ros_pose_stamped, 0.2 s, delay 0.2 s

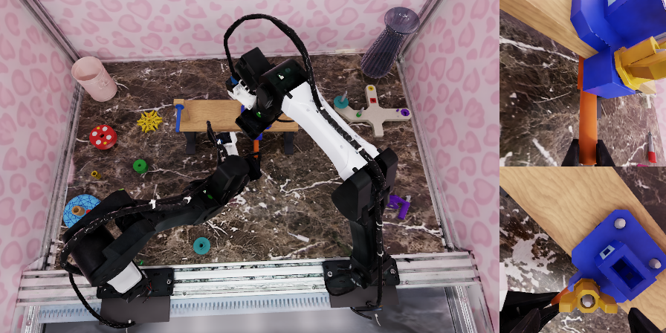R 386 -36 173, 17 17 -97, 70 -71 0, 75. L 326 -33 87, 71 -51 -49, -3 -71 70, 13. Camera 5 -2 879, 34 -1 -94, -4 -100 0
right_pose: {position: {x: 0.3864, y: -0.0365, z: 0.1729}, orientation: {x: -0.919, y: -0.376, z: -0.113, w: 0.047}}
right_gripper: {position: 0.0748}
left_pose: {position: {x: 0.3261, y: -0.0334, z: 0.0866}, orientation: {x: 0.852, y: 0.132, z: 0.360, w: 0.356}}
left_gripper: {position: 0.0134}

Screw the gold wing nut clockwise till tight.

right_pose: {position: {x: 0.3854, y: -0.0367, z: 0.1778}, orientation: {x: -0.918, y: -0.375, z: -0.117, w: 0.049}}
right_gripper: {position: 0.0750}
left_pose: {position: {x: 0.3261, y: -0.0335, z: 0.0864}, orientation: {x: 0.852, y: 0.131, z: 0.360, w: 0.356}}
left_gripper: {position: 0.0000}
